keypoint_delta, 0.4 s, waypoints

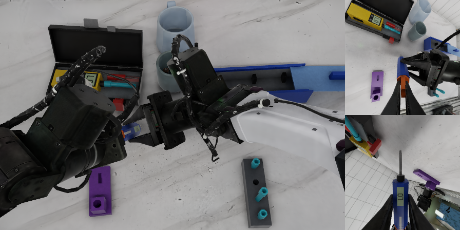R -84 601 290, -83 56 0, 32 47 -83, 28. L -110 543 248, 25 80 54, 92 -38 13, 8. Camera 703, -1 88 47, 100 1 0

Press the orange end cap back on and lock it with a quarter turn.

R502501501503506498499501507 L499501500521491502483508497
